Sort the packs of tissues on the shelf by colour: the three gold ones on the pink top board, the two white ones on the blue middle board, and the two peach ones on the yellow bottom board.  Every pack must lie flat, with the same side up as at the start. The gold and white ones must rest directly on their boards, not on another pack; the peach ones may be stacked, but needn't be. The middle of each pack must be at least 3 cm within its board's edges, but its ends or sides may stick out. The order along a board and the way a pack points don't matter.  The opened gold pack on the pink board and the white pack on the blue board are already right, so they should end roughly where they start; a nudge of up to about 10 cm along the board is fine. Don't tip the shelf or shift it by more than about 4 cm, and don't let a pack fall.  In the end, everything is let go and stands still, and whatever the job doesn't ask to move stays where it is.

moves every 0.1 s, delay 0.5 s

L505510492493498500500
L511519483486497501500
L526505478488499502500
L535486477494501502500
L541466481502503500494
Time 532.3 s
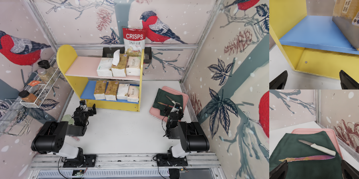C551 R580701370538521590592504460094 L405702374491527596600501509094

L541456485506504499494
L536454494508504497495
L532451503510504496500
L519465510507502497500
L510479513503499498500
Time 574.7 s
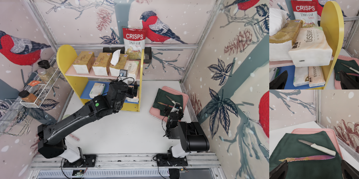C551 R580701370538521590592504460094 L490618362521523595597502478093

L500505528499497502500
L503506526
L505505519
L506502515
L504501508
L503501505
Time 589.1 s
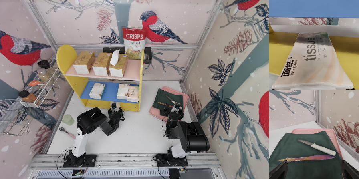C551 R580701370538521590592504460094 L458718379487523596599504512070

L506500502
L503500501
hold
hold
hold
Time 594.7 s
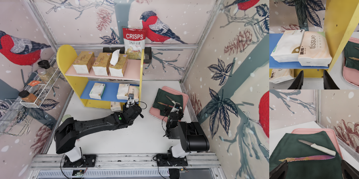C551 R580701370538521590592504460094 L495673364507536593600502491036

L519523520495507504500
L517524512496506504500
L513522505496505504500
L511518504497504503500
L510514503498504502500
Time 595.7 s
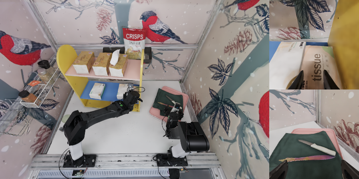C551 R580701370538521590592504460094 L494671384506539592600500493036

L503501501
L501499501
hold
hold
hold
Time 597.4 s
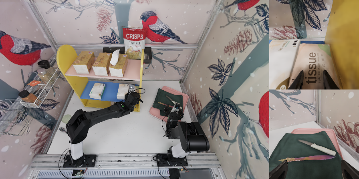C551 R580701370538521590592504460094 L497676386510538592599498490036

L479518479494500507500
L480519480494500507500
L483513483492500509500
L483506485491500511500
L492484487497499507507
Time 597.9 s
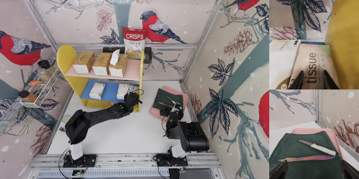C551 R580701370538521590592504460094 L496676385511535593599496490036

L500461488504499500507
L501459473512499496526
L500459458518499494522
L493476449519499493533
L488491452517498493522
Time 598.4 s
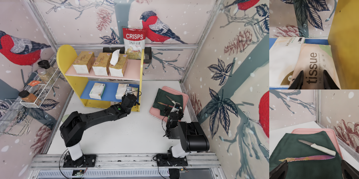C551 R580701370538521590592504460094 L492676382510538592600498490037

L486511470511497495517
L488522484507497497506
L491518493504497498505
L494518496502497500500
L496511497
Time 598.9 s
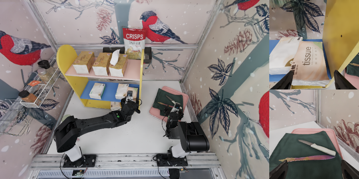C551 R580701370538521590592504460094 L494672369513528595599500486080

L496504498
L496500498
L496499498
L496500497
L496501497
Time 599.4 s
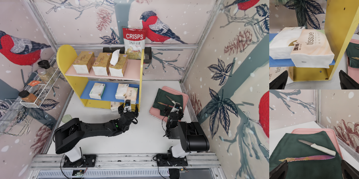C551 R580701370538521590592504460094 L491682363512524596599501487092

L497501498
L498499498
L500498498
L500498498
L500498499
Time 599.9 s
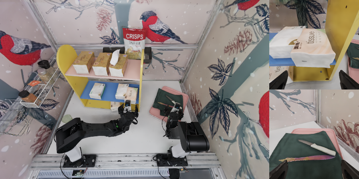C551 R580701370538521590592504460094 L490683363511523597599501488092

hold
L500498500
L500498500
L500498500
L500498500
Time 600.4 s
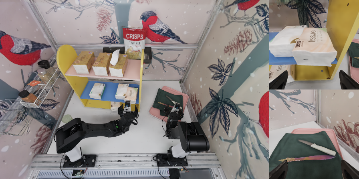C551 R580701370538521590592504460094 L490684362510523597599502489092

L500498500
L500498500
L500498500
L500498500
L500498500
L500498500
L500498500
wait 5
L500500511500504500500
L500500521500507500500
L502500527500507500500
L504502529500505501500
L511503525500505502500
L516504525499504502500
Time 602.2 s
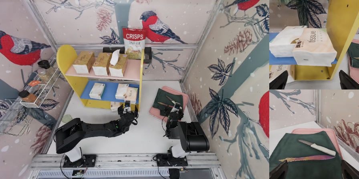C551 R580701370538521590592504460094 L490683362510522597599502489092

L515506521499504502500
L513507518499503501500
L509509512499502502500
L508509508
L506508506
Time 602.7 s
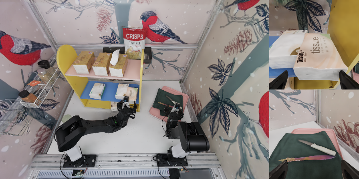C551 R580701370538521590592504460094 L489682371514522597599500486092

L506507506
L506507506
L506507506
L504506505499501502460
L502503502500501501460
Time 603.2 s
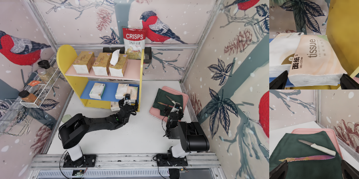C551 R580701370538521590592504460094 L491682375515522596599500485092

L501501501500501500470
L500501501500500500475
L500501500500500500475
L500501500500500500475
hold
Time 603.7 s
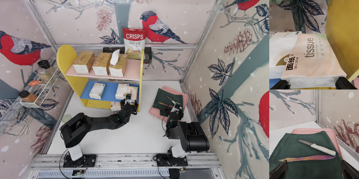C551 R580701370538521590592504460094 L492683376515523596599501484073

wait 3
L500501500500500500518
L500501500500500500518
L500501500500500500515
hold
hold
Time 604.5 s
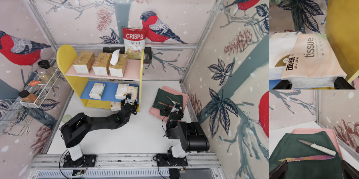C551 R580701370538521590592504460094 L492683376516523596599501483070

hold
L500499503
L501499507
L501499509
L502499509
L502498505
L502498503
L502497502500500500460
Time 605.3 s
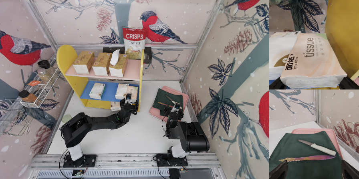C551 R580701370538521590592504460094 L492684377516523596599501483087

L501497502500500500460
L501497501500500500472
L501497501500500500475
L501498501500500500475
L501498501500500500475
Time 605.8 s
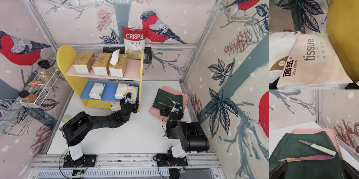C551 R580701370538521590592504460094 L492684379516523596599501483080

L500498501
hold
hold
hold
hold
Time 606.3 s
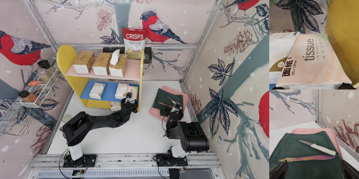C551 R580701370538521590592504460094 L493684379516523596599501483071

hold
L497491491500497501490
L495484481499494502490
L492480458500492501490
L489477436501491499490
L484483419501491498490
L476494413501490500490
L479496426502491494490
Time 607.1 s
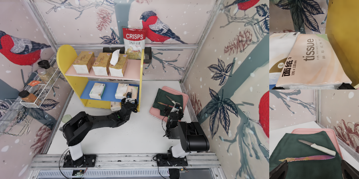C551 R580701370538521590592504460094 L493684379515524596599502484071

L485492439503494488490
L484507465504494486490
L480524483504494487490
L476546496503493492490
L479558499502494495490
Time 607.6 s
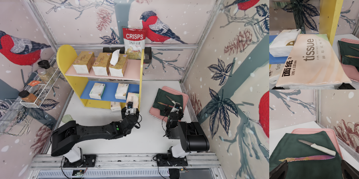C551 R580701370538521590592504460094 L495677352514523596599502485071

L482562500501496500490
L482559501500496503490
L484544501500496503490
L486532500500497503490
L488517499501497501490
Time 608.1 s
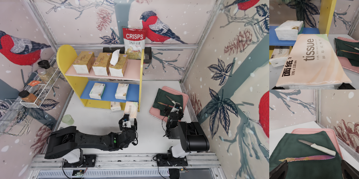C551 R580701370538521590592504460094 L492686339515520597599494486071

L489509499
L489504499
L489503499
L488504499
L488504499501497501490
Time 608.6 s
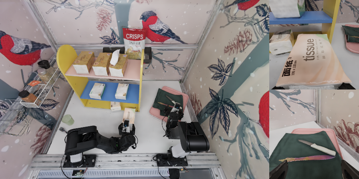C551 R580701370538521590592504460094 L488707339512523597599502487071

L489504499501497501490
L493502500
L496500500
hold
hold
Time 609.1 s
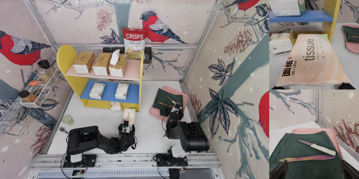C551 R580701370538521590592504460094 L488708339512522597599501487071

hold
hold
hold
L502500515
L504500530
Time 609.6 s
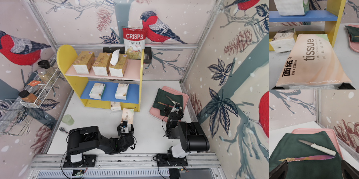C551 R580701370538521590592504460094 L485708339510521597599501490071

L506503542
L512502544499504500490
L518500542500507499490
L520499541500508499490
L521499542500508499490
L521499542500507500490
L521498543500507499490
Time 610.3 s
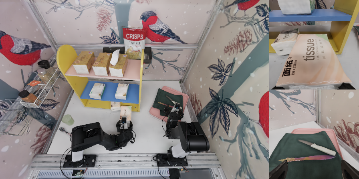C551 R580701370538521590592504460094 L482710349503522597600503496071

L520498543500507499490
L521499536502507497490
L522501529503506496490
L520508516502507498490
L517511508501506500490
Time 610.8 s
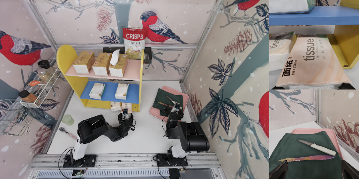C551 R580701370538521590592504460094 L483713366503523597600503496071

L514505503501506500490
L513503502500506500490
L512502501499506500523
L511502501499505500523
L511502501499505501519
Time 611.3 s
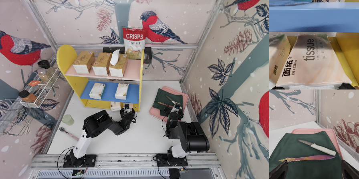C551 R580701370538521590592504460094 L486717377504523597600501496071

L511502501499505501500
L509502501499505501500
L506502500499503501500
L504502500
L502501500
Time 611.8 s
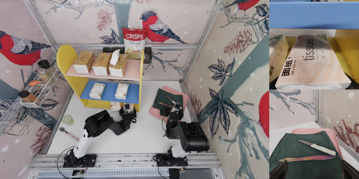C551 R580701370538521590592504460094 L487717378505522597600501495092

hold
hold
hold
hold
hold
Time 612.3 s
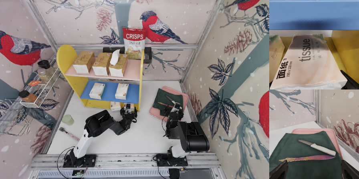C551 R580701370538521590592504460094 L489717378508522597600501492092

hold
hold
hold
L497497491501498499500
L495495481501497498500
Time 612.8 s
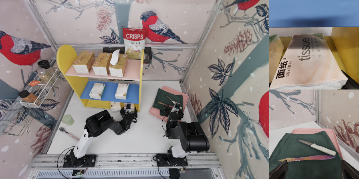C551 R580701370538521590592504460094 L489718378508523597600502491092

L492494470501496498500
L492489462502496498500
L493480463503497496500
L493476466503497495500
L492478475503497495500
L492482482502497496500
L492487491502497496500
L492489496502497497500
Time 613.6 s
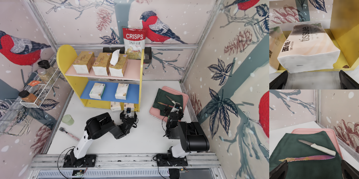C551 R580701370538521590592504460094 L489721369508526596599506490092

L493489498502497497500
L494489499502497496500
L494488499502497496500
L494488499502497496500
L496489499502497497500
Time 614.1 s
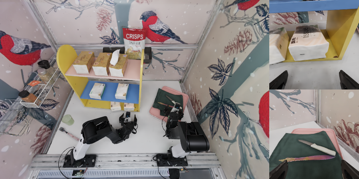C551 R580701370538521590592504460094 L489717360510524596599505488092

L498492500502498497500
L499497500
L500499500
hold
hold
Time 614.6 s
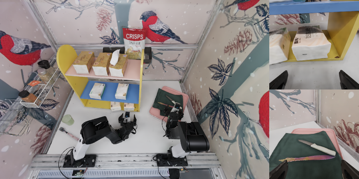C551 R580701370538521590592504460094 L487716360509524597599504490092

hold
hold
hold
hold
hold
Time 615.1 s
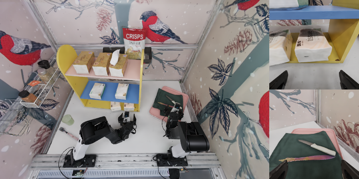C551 R580701370538521590592504460094 L487714360508522597600502492092

hold
hold
hold
hold
hold
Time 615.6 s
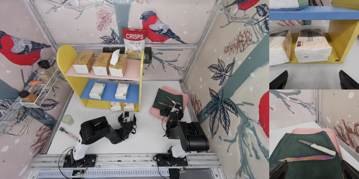C551 R580701370538521590592504460094 L487714360508522597600501492092

hold
hold
hold
hold
hold
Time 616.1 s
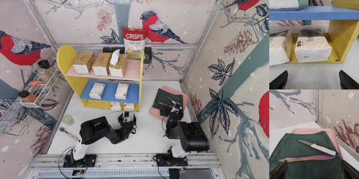C551 R580701370538521590592504460094 L487714360508522597600501492092

done
